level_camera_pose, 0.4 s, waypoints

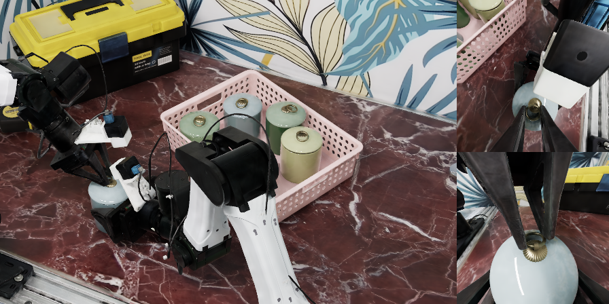R -222 1007 982, -78 21 59, 60 2 80, 79. L -232 949 989, 57 81 -14, -21 -2 -98, 23. Camera 1060, -1 67 74, 100 1 0
R444752496422521559560502580079 L442737497557581486479498402023

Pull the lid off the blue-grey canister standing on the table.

R445754496423522560562502579068 L443733498559579487479499402012
